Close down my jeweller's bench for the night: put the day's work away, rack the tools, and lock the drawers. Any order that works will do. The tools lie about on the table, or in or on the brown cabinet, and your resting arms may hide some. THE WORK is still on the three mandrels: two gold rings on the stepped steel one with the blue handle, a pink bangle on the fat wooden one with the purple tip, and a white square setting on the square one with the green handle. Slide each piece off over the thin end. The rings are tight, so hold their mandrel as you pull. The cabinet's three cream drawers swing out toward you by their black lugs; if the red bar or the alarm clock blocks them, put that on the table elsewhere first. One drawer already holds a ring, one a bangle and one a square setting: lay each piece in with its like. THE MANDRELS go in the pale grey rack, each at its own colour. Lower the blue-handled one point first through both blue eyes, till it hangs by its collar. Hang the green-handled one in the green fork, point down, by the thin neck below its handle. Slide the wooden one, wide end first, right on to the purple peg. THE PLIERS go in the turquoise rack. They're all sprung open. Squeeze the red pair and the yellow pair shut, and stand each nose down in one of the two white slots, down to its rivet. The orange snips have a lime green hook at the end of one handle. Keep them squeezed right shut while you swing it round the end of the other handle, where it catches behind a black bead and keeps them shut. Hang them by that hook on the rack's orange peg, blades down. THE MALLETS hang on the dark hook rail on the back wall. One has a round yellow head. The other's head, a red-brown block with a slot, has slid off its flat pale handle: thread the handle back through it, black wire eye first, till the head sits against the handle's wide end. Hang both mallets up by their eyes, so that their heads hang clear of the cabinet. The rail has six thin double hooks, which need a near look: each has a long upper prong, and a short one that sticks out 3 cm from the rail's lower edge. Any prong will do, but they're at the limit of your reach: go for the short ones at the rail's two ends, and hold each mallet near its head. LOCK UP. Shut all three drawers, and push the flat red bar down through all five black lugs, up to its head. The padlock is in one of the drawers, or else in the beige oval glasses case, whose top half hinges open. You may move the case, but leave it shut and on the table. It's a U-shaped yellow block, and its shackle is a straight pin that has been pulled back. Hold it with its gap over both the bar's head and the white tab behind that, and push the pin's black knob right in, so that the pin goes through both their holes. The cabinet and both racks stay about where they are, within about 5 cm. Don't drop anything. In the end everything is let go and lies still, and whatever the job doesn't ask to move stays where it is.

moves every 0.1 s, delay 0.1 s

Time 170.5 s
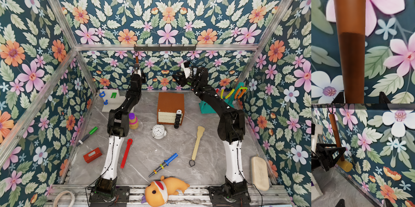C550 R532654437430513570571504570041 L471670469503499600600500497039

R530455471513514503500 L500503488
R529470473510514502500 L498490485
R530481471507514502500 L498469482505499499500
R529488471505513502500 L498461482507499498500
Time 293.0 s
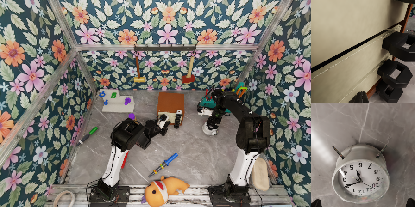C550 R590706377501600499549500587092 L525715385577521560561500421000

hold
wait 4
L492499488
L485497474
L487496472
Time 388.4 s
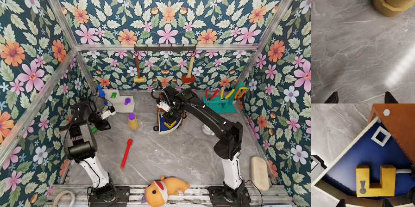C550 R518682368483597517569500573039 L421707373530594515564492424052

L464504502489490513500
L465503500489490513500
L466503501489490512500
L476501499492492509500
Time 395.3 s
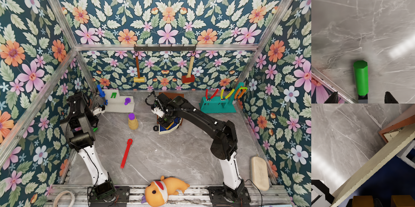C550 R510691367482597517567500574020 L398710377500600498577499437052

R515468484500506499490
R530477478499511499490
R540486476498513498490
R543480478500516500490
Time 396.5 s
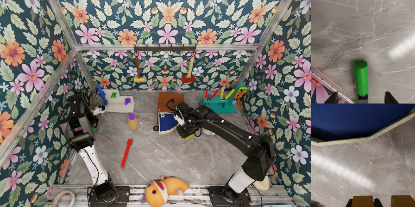C550 R540690347493598516589499546021 L398710377500600498577499437052

R518524502506514504490
R513527506507512504490
R509528508507511504490
R505530511507510504490
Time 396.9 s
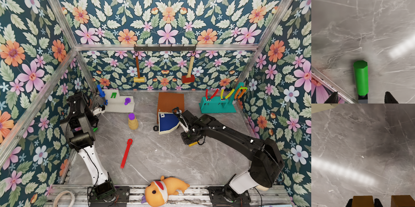C550 R545703344495599516593498537021 L398710377500600498577499437052

R502530513507508504490
R500528514507507504490
R499519514506506503490
R499517513505505503490
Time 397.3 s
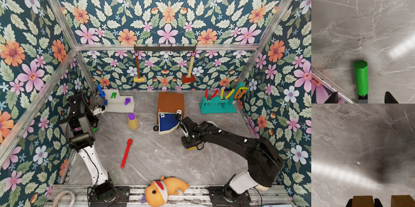C550 R546713344495598518595499532021 L398710377500600498577499437052

R500515512505505502490
R502517510504504502490
R503517508503504501490
R503510508503504501490
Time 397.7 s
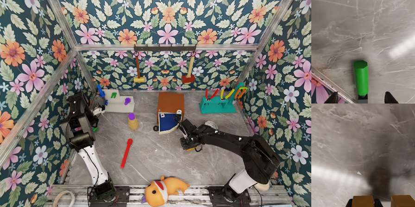C550 R546719345494598520595500531021 L398710377500600498577499437052

R502507508503503501490
R502506508503503501490
R504508506502503500490
R505510505502503500490
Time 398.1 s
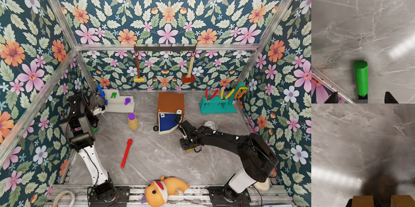C550 R545721346493597521595500530021 L398710377500600498577499437052

R505510505502503500490
R504508505502503500490
R504504506502503500490
R504501506502503500490
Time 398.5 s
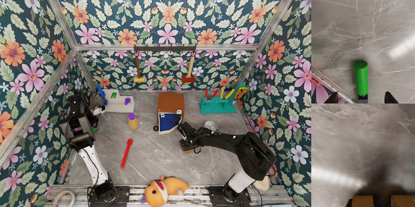C550 R545724346493597521595500530021 L398710377500600498577499437052

R504500505502503500490
R505500505502503499490
R505501504501503499490
R505500504
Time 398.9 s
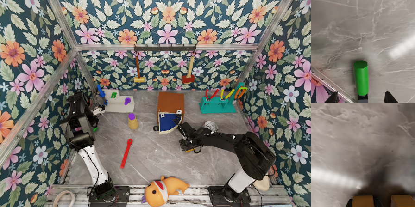C550 R545724347493597522596500529021 L398710377500600498577499437052

R504501502
hold
hold
hold
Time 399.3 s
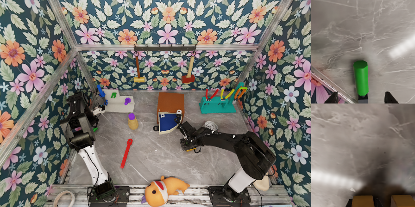C550 R546724347494597523596500528021 L398710377500600498577499437052

hold
R500500500500500500515 L498515498500497500500
R499500500500500500515 L496529496500495500500
R499500500500500500514 L495536494500494500500
R500490497 L495536496500495500500
R500482495 L495531501501496500500
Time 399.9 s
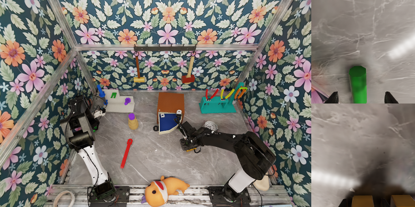C550 R546724347494597523596499527035 L397718375500600497579498439052

R501477493 L497529502
R499476496 L498522500
R497474498 L499515498
R496476499 L500509498
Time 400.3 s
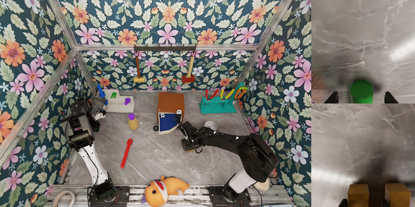C550 R548721346495598521596499526035 L396723376500600499579500439052

R497477498 L500508497
R496477497502498502500 L501508495
R496477498502498502500 L502508495
R495477498502498502500 L502507495
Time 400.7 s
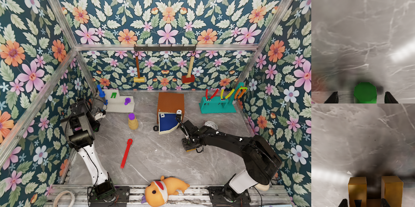C550 R549718345496598521596499526035 L396724376500600499580500440052

R495477498502498502500 L501505497
R495480498 L501503499
R495483499
R495485500
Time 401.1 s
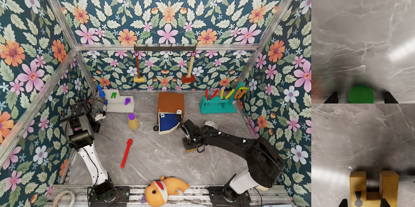C550 R549716344495598521596499527035 L396725375500600498580499441052

R494486501
R494486501502499502500
R493486501502499502500
R494488501502499502500
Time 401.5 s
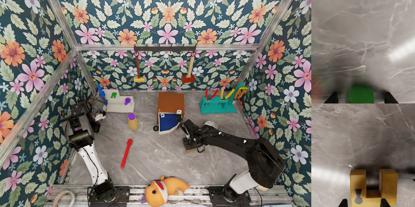C550 R548714344495597522596499527035 L396725375500600498580499441052

R497493500
R500498499
hold
hold
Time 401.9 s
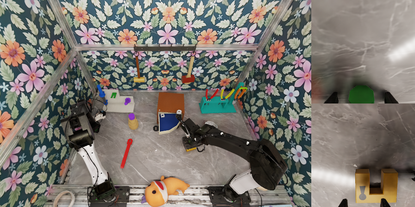C550 R547712344494597523596500528035 L396725375500600498581499441052

hold
hold
L500500500500500500460
L500500500500500500460
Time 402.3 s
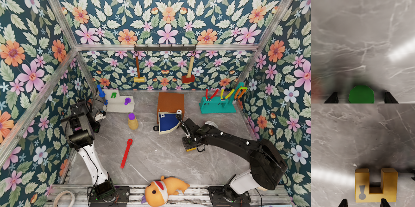C550 R547712344494597523596499528035 L396725375500600498581498441033

L500500500500500500467
L500500500500500501479
L500500500500500500479
L500500500500500500479
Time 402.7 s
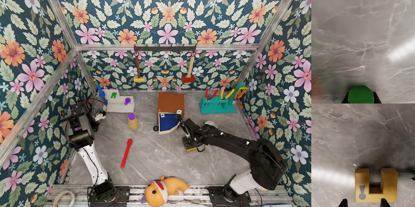C550 R547712344494597523596499528035 L396725375500600498581498441022

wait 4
R490489488496500507500 L500481500
R480478476492500514500 L500462500
R472467465488499519508 L503445499
R468460460486500522508 L506435498
R471464460485500521508 L521441490500497497490
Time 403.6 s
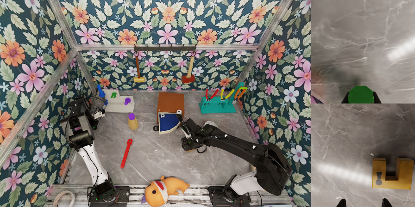C550 R540704337479596517595516528042 L396718376501600497581498441022

R475471461484500518500 L533448483499495495490
R480477464485500515500 L539455481499494493490
R480476467486500515500 L545462481499493492490
R479474468487500516500 L547468479498492491490
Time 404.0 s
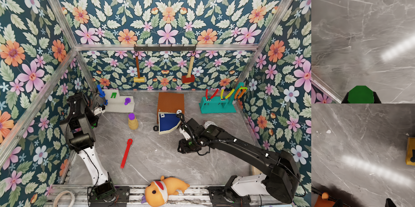C550 R533696327463593505590535525046 L405707373507600497583493445022

R478472470488500516500 L546471477497491491490
R477471470488500516506 L547471479498490491490
R477471471488500516506 L547470479498490491490
R478471471488501516500 L547471479498490491490
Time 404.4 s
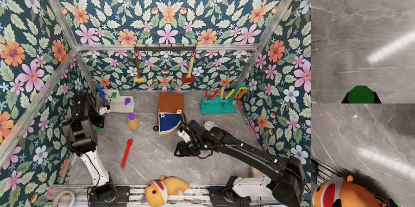C550 R527688318449586496584550521051 L418702368516599494586483453022

R477470472488501517500 L547472479498490491490
R475468473489500518500 L548473478498489490490
R475469474489500518500 L547474478498489490490
R481478483492500514500 L547475478499489490490
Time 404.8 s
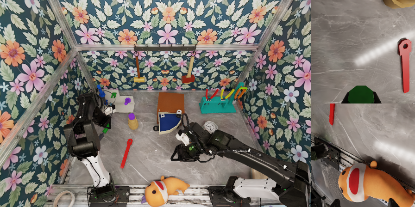C550 R521680310437577488575564514051 L432698363525597493588475461022

R488487491494500509500 L548476478499489490490
R494496497497500505500 L547477478498489490490
R496500499498500503500 L548478480499489489490
R497500500 L547479481499489489490
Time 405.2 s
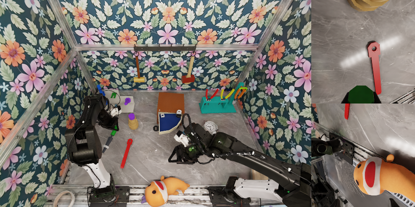C550 R518677308432572486571569511051 L446694358533594493589466470022

R497501499 L547480482499489489490
R498502499 L547480484500489489490
L547481484500488489490
L546482484500488489490
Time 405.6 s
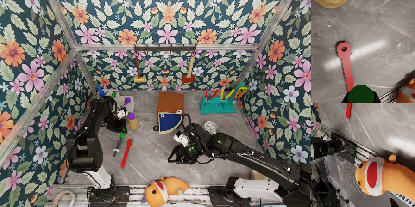C550 R518677307431571485570570511051 L460692352542590493588457479022

L547482485500488488490
L547483486500488488490
L547484487500488488490
L547485487500487488490
